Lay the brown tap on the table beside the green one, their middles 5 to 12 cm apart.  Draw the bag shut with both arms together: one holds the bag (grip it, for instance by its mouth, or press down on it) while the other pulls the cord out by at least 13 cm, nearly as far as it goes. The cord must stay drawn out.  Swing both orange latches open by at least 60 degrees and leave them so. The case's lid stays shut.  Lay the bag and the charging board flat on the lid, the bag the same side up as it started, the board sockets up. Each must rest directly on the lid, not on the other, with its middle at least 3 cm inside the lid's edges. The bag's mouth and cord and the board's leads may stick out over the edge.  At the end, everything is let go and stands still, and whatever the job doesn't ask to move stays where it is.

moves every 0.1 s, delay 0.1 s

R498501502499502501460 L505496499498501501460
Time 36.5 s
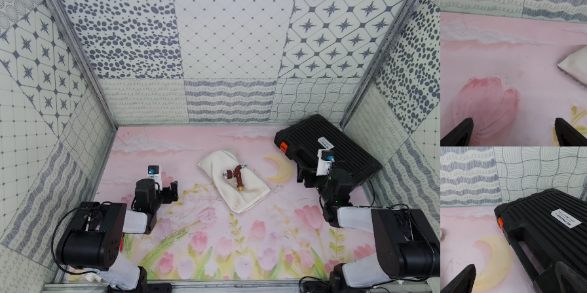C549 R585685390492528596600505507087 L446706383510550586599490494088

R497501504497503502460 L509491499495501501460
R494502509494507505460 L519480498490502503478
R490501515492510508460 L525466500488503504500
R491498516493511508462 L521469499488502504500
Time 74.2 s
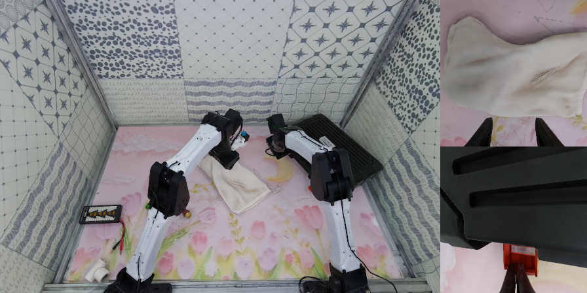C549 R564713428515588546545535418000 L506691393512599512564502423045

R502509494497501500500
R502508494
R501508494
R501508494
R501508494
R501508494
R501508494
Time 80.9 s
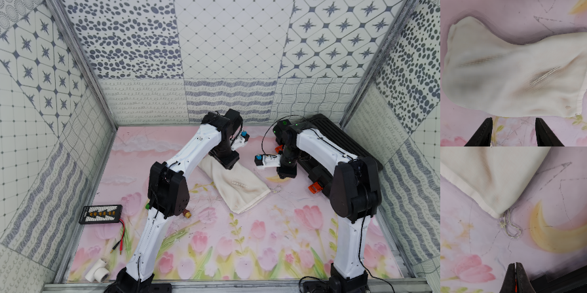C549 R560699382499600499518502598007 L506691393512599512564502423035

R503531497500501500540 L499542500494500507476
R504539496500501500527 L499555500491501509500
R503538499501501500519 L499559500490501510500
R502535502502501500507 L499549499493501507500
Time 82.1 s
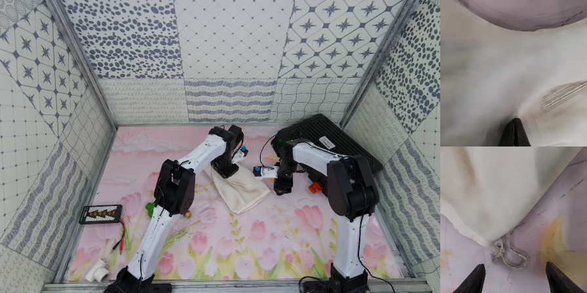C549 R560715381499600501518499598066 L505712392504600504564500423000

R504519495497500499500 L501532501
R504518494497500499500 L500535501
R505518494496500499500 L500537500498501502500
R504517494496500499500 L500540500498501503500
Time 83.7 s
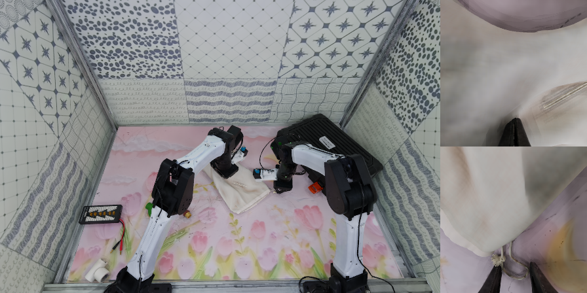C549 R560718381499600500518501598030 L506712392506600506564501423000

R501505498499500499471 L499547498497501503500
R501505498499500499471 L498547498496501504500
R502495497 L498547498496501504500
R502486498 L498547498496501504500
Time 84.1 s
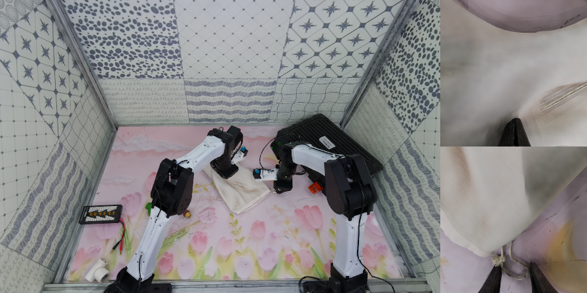C549 R560718381499600500518501598030 L506712392506600507564501423000

R506482496 L498547498496501504500
R511478495 L498547498496501504500
R518478488499504499490 L494547499496501504500
R524478482499507498490 L489547500496501504500
R529479469499513498490 L485547501495501504500
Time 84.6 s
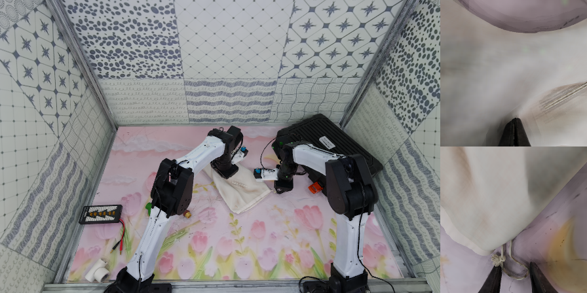C549 R561718380497600499519502598030 L506712392507599507564501423000

R532479462500518497490 L481547503495500505500
R526479472501515496490 L481547503494500505500
R524479472501517496490 L479546504495499506500
R522480470502519496490 L477546504495498507500
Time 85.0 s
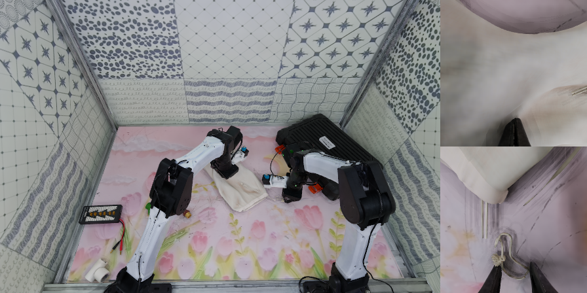C549 R567718369496600497531504595030 L507712392510599507562500422000

R521481470502518496490 L476546504495498508500
R520480466501519496490 L476546505495498508500
R519481465502521496490 L476546505495498509500
R517482469501518496490 L475546504495498509500
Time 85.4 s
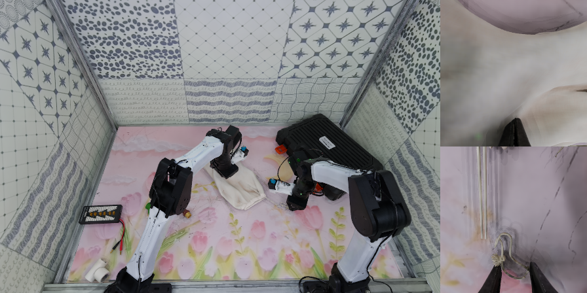C549 R571717360495600497546504589030 L507712392512599507562498421000

R516482466501519496490 L475546505495498510500
R515484464501520496490 L474547505495497510500
R514485465500517496490 L474547505495497511500
R515485462500518495490 L473548505495497511500
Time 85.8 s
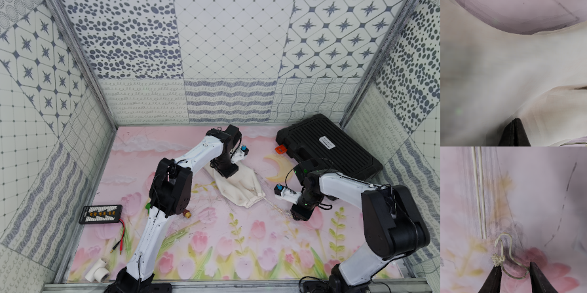C549 R573716349494600500560504580030 L508712393513599507561498421000

R515487458499520495490 L472549505495497511500
R514489461498517495490 L471550504494497512500
R521490460497514494490 L470550504494497512500
R527491458496511493490 L469551504494497513500
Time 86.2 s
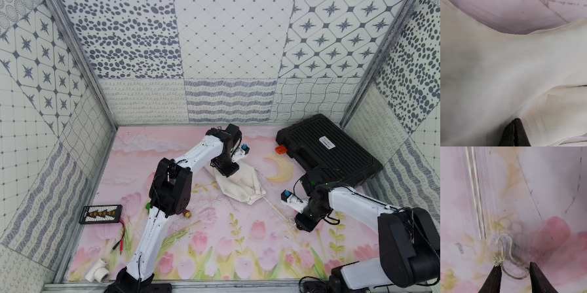C549 R574714341492600503572503570030 L509711393515599508561497421000

R529493456494508493490 L468552505494497513500
R533495454492507491490 L466553507495497514500
R530498459488505489490 L463553509495496516500
R527500461487503488490 L461553510496496517500
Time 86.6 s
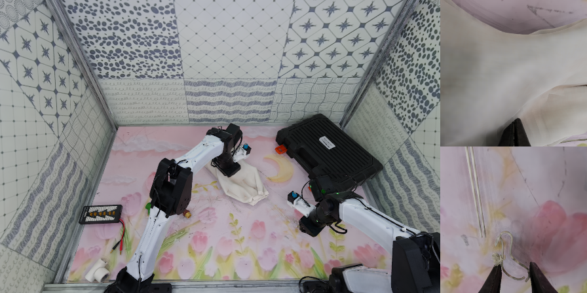C549 R575712338487599512577502564030 L511711392519598506560493420000

R519502469486501487490 L463542508496496518500
R512504474486501487490 L468531505497496518500
R507506479486501487490 L473521502497496518500
R503504488489502488490 L478510500498496517500
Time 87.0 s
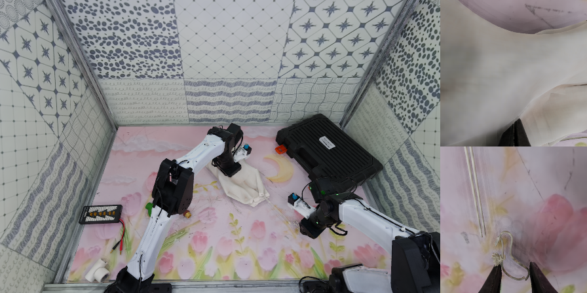C549 R575714336489599507577504564030 L511711392517598504560492420000

R501500498494503490490 L479495496499496514500
R498497506498503492490 L481483492500496511500
R496495509500503494490 L485480490499497508500
R497493510502503496490 L487469490501497505500
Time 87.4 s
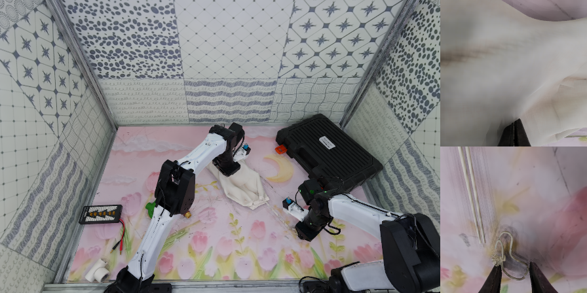C549 R574717333497600497577504564030 L508710392508600504562498421000

R498492510503503498490 L489461493503498502500
R498491510504502499490 L492458493504498500500
R498491510504502499490 L494462493503498500500
R498490510504502500490 L494472493
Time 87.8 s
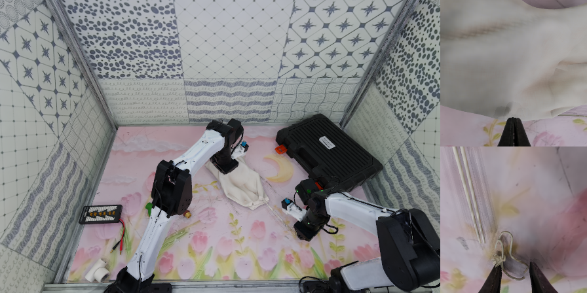C549 R574718333499600496578503563030 L505702391506600506563501422000

R498490510504501500490 L495479493
R497492509504501500490 L497484494
R498494506503501500490 L498483495501499500500
R498496504 L498482496
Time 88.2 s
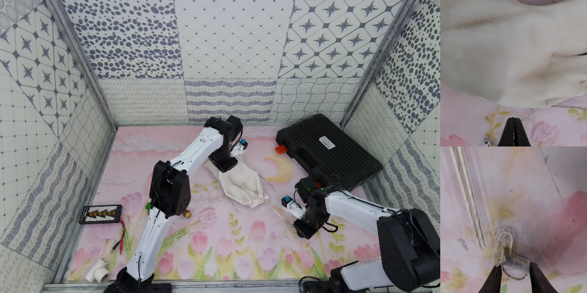C549 R574717335500600497578502562030 L504698389505600505563501422000

R499496503 L498480496
R499497503 L498478496503500499500
R500498502 L498477496503500499500
L499480497
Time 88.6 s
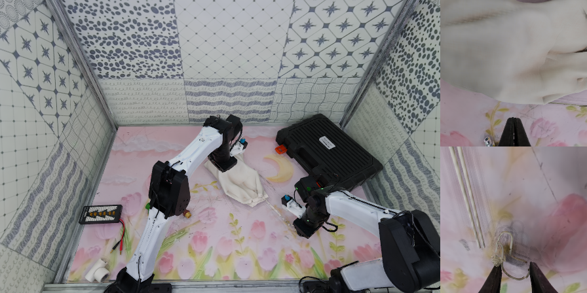C549 R574716336500600499579501562030 L503696389505600505563501422000

L499486496
L499490497
L499491497
L499491497
L500491497
L500491497
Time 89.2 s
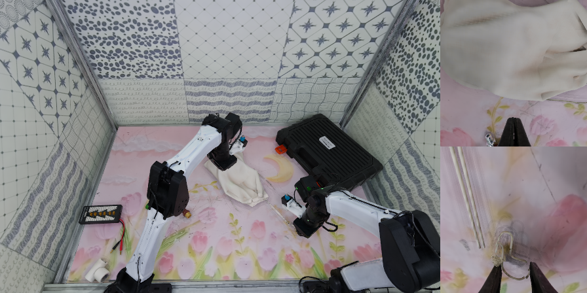C549 R574715336500600499579501562030 L503694388506600506563501422000

L500492499
L500495500
L500497501
hold
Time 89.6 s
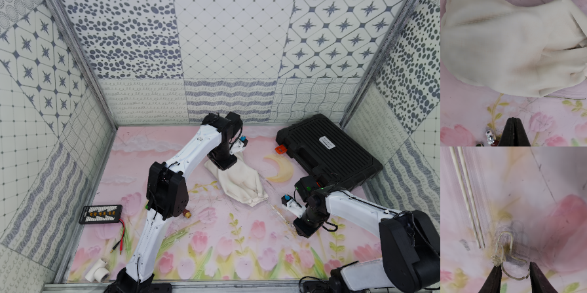C549 R574715336500600499579501562030 L503692388506600507563502422000

hold
hold
R499488500500499500540 L490499498500501500540
R499476501500499500540 L480499495499502500540
R497466505500500501534 L467499490499504501540
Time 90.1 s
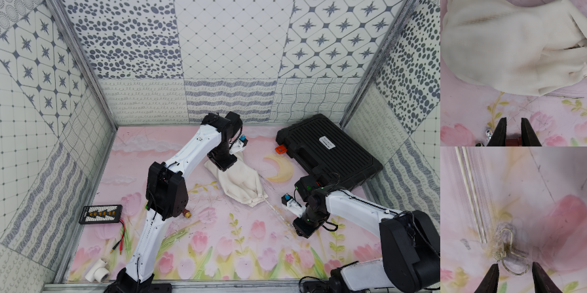C549 R573714337499600500579501562051 L502691386505600507563502422027

R497464503 L460499491499506501540
R497467499495500501500 L456500492500508501540
R495479501493500506500 L457502493500509501520
R493489504491500511500 L458505491499510501505
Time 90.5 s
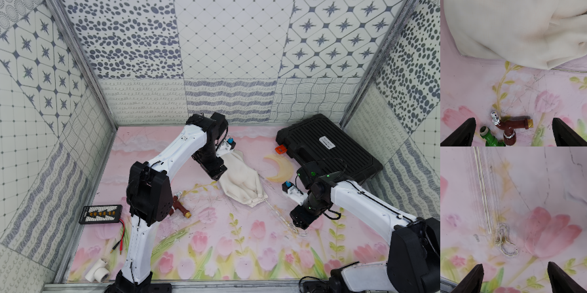C549 R571701343497600505579499562070 L489688382504600505561502421084

R490498508490499514500 L459507491499511501500
R491503503491498511500 L473508494499509501500
R486503507493497513500 L473509493499509501500
R484503511494498515500 L470510492499510501500
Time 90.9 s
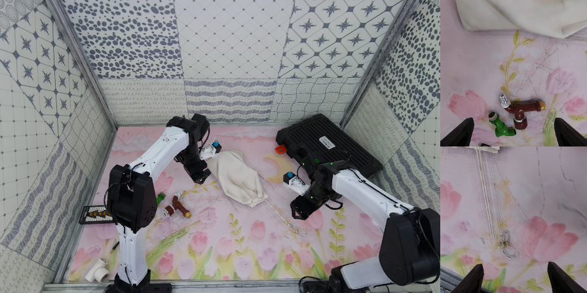C549 R570699347487599500579510560070 L476687379503600505557502418086

R482503519494499518500 L461511488498510501500
R486504513495499514500 L469508493498508501500
R484503514496498515500 L469508493499508501500
R482502516496498516500 L468510491498510501500
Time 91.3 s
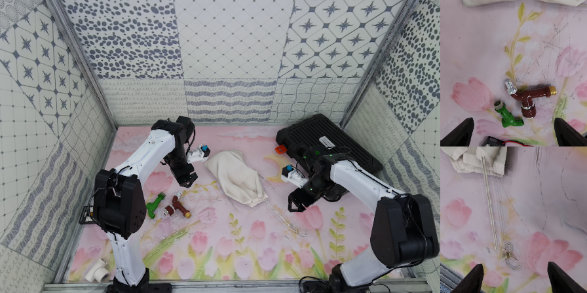C549 R567699353475597497578522559070 L466687376502600504553503415086

R480502523496499518500 L461513485497510502500
R484503515496499514500 L470510490497508501500
R484502515496499515500 L470510491498509501500
R482501516496499517500 L468511489497510501500
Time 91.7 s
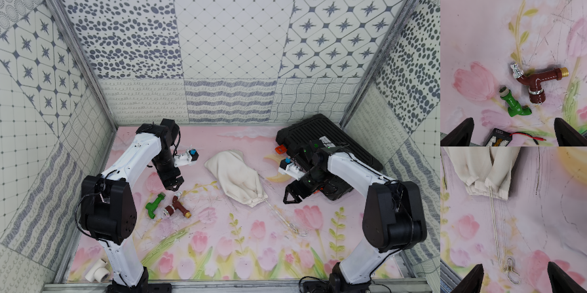C549 R563699360463593495574533559070 L455688373501600504549503413086

R481501522495499519500 L461513484496511501500
R485503513495499515500 L470510489497508501500
R484502512495499516500 L471509489498509501500
R482501513495499517500 L469511488497510501500
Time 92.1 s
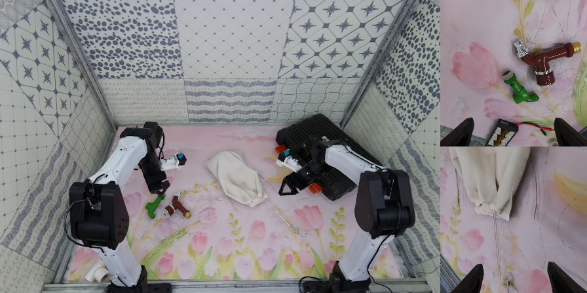C549 R560699368452588495570542558070 L444688370500600502545502411086

R480501520494499520500 L462513484496511501500
R485502512494499516500 L469511488496508501500
R484501510494500516500 L471511488497510501500
R483500511494500518500 L469511486497511501500
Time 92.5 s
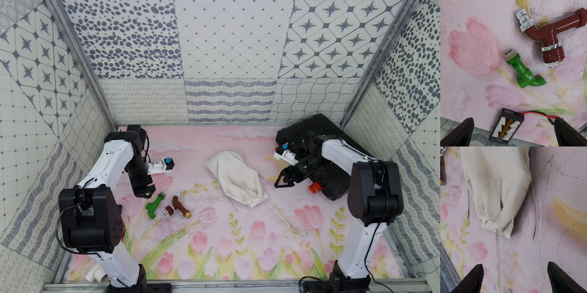C549 R556699375440580493563552557070 L433689367498600502540502408086

R481500519494500520500 L462512483496511501500
R485502512494500516500 L470511487496509500500
R485501511493500516500 L472511488496510500500
R483499512493500518500 L470512486496511500500
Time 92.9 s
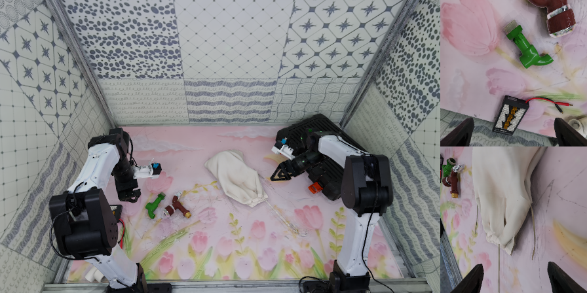C549 R553699382430571492556561556070 L422689363496600501535502407086

R482499519493500520500 L463513483496511500500
R486502510493500517500 L471512485496509500500
R485505506492500516500 L473511486496510500500
R483505506493500517500 L471511486496511500500
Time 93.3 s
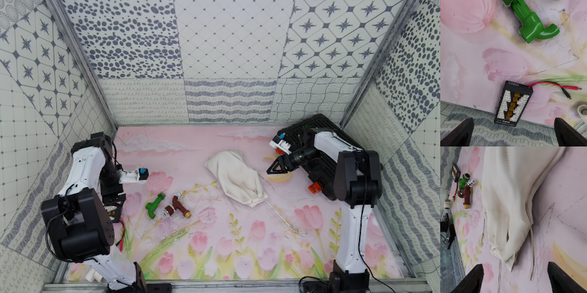C549 R549699389422562491548569555070 L411690360495600500531502405086

R481507511493500517500 L467512484496511500500
R484507507494500515500 L472512486496509499500
R484511500494500511500 L479513488496509499500
R483512495495500508500 L483513490496509498500
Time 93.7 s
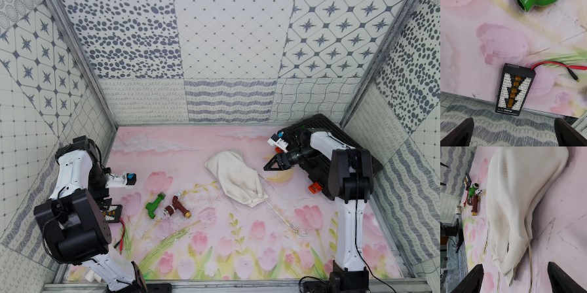C549 R546701394415553490540575553070 L401690356493600500526502403086

R482515495496500506500 L484514491496508498500
R482519493494500505500 L485514491495507498500
R484519493494500505500 L488514493495506498500
R487518494494500504500 L490515494495505497500
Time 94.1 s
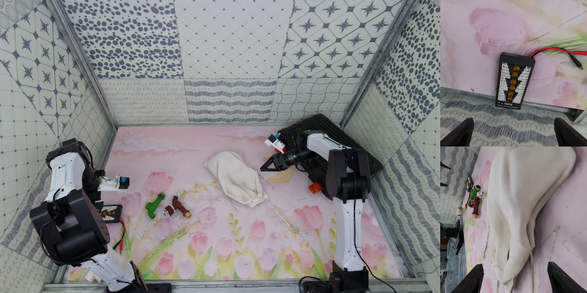C549 R543702394414551491538575554070 L396690354492600500521502402086

R490516493493500504500 L493514496496504497500
R490516492493500504500 L493515497496504497500
R490516491493500504500 L493514498496504497500
R489517490493500504500 L492514497496504497500
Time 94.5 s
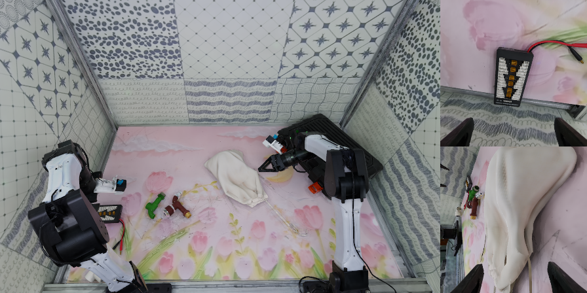C549 R542704395414550491538575554070 L394690353492600500519501402086

R489517490493500504500 L492514497496503497500
R490515490493500504500 L494513498496503497500
R492513490493500504500 L497513499496503497500
R493512490493500504500 L498513500497503497500
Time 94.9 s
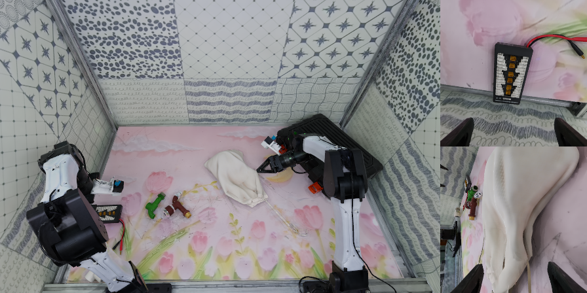C549 R540706395414550491538575554070 L392690352491600499518501402086

R494512490493500504500 L499514499496502497500
R494511490493500504500 L499514499496502497500
R494510491494500503500 L499514499496502497500
R496505494496500502500 L500512499497501497500
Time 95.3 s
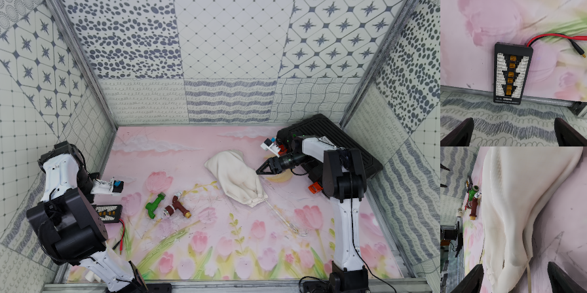C549 R539708393413548489537577552070 L391691353492600498517499401086

R498500498 L500507499
L501503499
L502502499
L502501499
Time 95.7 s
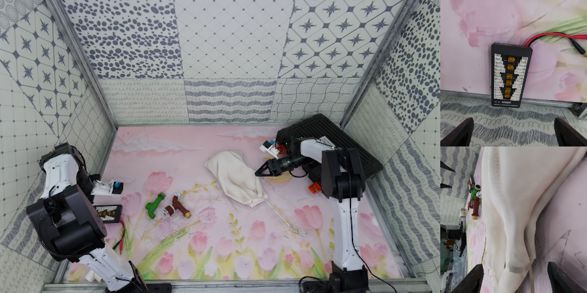C549 R538709392412546488535579549070 L391693352493600496516498401086

L502502499
L502502499
L502501499
L502501499
L501501499
L501501499
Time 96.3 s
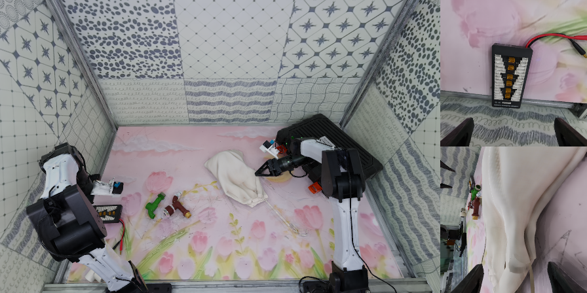C549 R538709392412546488535579549070 L391693353494600497516498401086

L501501499
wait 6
R495501501 L502508500
R491503501500501500500 L503516501500500498500
R486504501 L505529505501500496500
R481505499501502500500 L505536510502501496500
R481504497 L503532512504500497500
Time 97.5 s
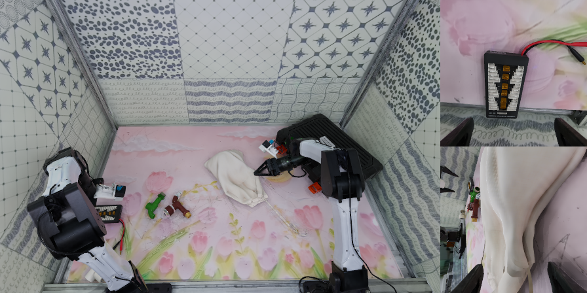C549 R537710393412546489536580549070 L393699351498600494516494401086

R483501498 L501528513505500498500
R485501499 L499523514506500500500
R486501498 L498521512505500501500
R489502497501500497500 L498517510504500501500
